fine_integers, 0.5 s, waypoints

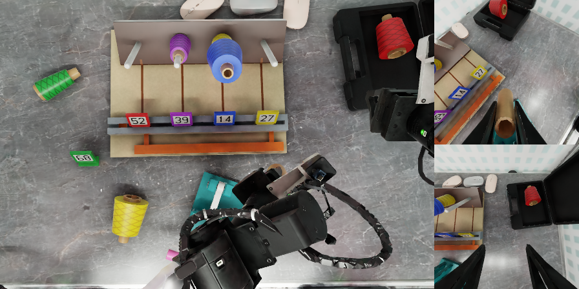R 403 -303 229, 57 1 -82, 1 -100 0, 64. L 272 -135 164, 45 -45 -77, -75 -66 -5, 26. Camera 278 -4 719, 10 -3 -99, 0 -100 3
40279,-30260,22892,-29954,-90,-9276,6362,27248,-13515,16439,24951,-11626,9360,2608

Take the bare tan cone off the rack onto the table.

40279,-30260,22892,-29954,-90,-9276,6392,21923,-24213,10232,24327,-13864,6647,0
